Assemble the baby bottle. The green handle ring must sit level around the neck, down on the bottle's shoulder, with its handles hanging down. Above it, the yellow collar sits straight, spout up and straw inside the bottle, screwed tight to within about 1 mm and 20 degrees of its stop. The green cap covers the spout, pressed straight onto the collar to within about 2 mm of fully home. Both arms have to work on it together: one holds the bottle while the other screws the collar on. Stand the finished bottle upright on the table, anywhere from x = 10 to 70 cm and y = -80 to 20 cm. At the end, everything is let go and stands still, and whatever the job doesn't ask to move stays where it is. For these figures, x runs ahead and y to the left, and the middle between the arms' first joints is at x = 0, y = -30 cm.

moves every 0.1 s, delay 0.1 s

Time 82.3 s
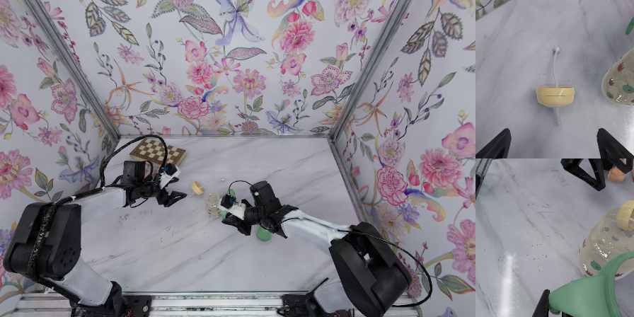C550 R486676329417554512519507598010 L445679363571557541551500414080

R491483507502500509491
R492483505503500508491
R493484505503499507491
R493484504503499507491
R493485504503499506491
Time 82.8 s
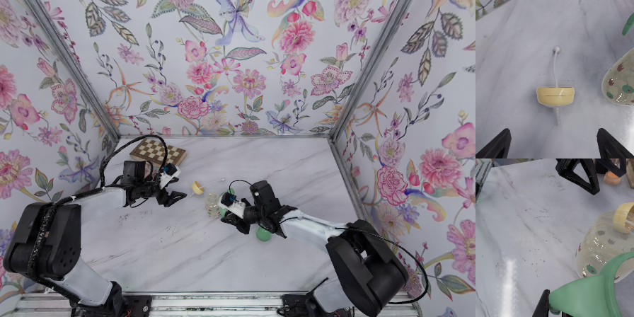C550 R486676329416552513520508598010 L445679363571557541551500414080

R494486504503499505491
R496489503503499504491
R497492502503499503491
R498494502
R499496502
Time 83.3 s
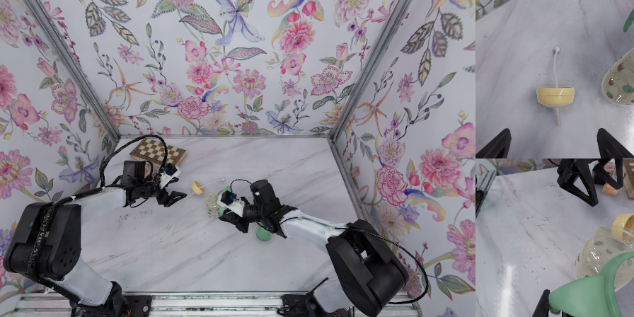C550 R484673330413548513518507598010 L445679363571557541551500414080

R500498501
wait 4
R492498502 L510508505
R484498504501501500491 L519516510501500499500
R476498507502501500491 L525523514
R471502507 L528530515499500498500
